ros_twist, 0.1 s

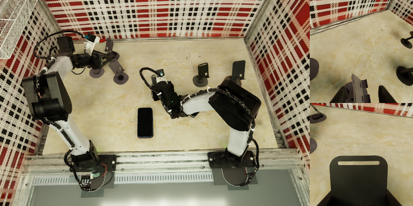R 365 5 77, 87 24 -44, 27 -96 1, 58. L 470 254 169, 50 -75 -43, -72 -64 29, 42. Camera -143 24 829, 47 0 -88, -2 -100 -2

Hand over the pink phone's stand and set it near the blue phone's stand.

right_twist: {linear: {x: 0.002, y: -0.001, z: 0.113}, angular: {x: 0.00, y: 0.00, z: 0.00}}
right_gripper: {position: 0.017}
left_twist: {linear: {x: -0.037, y: -0.226, z: 0.077}, angular: {x: -0.20, y: 0.58, z: -0.55}}
left_gripper: {position: 0.042}
